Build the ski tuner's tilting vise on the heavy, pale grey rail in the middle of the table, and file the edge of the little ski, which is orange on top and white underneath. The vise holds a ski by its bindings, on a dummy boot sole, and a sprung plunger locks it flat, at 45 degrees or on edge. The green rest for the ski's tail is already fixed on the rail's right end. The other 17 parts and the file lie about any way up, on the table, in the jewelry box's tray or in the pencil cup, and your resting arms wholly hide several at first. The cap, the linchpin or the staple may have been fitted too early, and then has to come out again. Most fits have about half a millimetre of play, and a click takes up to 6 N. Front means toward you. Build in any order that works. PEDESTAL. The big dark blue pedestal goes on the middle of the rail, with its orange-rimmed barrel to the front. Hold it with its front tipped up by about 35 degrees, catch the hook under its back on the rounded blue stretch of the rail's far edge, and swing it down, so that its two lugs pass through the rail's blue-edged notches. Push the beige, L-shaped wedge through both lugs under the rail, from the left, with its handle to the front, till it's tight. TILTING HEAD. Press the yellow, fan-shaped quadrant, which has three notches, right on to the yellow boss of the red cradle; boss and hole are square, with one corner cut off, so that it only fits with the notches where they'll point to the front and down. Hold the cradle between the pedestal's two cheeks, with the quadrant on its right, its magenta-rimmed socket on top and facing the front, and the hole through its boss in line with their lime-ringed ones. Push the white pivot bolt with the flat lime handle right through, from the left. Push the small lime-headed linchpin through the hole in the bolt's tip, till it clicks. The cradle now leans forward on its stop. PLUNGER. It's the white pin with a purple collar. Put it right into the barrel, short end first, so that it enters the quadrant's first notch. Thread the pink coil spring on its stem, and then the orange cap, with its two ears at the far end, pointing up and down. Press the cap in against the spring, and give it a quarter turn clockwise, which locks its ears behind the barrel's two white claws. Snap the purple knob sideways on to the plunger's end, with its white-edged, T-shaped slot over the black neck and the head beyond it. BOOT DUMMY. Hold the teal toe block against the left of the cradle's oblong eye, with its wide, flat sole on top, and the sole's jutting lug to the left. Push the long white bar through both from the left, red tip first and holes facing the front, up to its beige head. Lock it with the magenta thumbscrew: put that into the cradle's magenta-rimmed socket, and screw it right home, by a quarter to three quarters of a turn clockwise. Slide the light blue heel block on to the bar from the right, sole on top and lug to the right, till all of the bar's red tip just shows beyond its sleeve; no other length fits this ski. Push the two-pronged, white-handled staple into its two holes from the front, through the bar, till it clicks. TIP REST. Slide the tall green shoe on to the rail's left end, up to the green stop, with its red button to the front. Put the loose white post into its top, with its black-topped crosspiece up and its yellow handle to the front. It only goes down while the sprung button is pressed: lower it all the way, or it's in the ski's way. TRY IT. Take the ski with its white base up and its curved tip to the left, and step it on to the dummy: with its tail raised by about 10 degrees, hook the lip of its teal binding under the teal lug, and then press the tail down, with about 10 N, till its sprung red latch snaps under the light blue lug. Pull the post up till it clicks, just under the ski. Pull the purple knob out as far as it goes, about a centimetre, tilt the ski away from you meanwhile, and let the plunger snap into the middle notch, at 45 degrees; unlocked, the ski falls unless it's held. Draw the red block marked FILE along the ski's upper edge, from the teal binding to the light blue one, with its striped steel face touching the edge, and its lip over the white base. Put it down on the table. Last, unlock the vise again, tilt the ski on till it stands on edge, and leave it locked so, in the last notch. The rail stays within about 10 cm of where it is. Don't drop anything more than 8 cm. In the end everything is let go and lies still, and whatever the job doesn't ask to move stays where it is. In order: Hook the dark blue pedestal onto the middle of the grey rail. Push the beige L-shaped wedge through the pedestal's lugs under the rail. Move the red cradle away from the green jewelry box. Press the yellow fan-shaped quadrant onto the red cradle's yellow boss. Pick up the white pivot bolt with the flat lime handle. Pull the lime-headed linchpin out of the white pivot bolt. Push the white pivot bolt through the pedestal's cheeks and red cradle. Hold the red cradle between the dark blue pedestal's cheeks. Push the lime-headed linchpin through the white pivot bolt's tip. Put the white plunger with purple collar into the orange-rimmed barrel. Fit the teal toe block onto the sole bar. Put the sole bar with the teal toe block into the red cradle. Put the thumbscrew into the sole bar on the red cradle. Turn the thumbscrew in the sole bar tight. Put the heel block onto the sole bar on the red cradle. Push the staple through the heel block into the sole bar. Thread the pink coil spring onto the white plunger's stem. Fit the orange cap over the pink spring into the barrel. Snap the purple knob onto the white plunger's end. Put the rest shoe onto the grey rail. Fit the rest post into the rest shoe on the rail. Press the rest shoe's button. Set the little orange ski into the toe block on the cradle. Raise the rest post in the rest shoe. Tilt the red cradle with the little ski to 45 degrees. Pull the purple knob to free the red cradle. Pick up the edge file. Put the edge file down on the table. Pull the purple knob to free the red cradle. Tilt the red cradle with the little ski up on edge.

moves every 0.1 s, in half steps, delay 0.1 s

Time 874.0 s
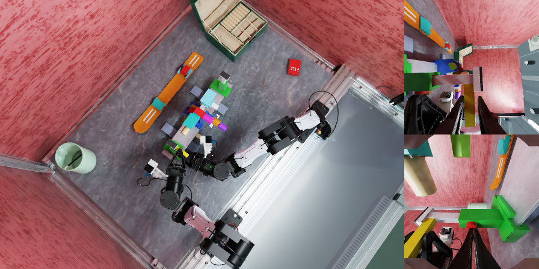C578 R475803296409500542500600501000 L478782296515501599503400500022

R488498530 L505520497
R489498528 L503526497
R488498530 L503526497
R488498530 L503524497499498496500
R488498530 L504522495
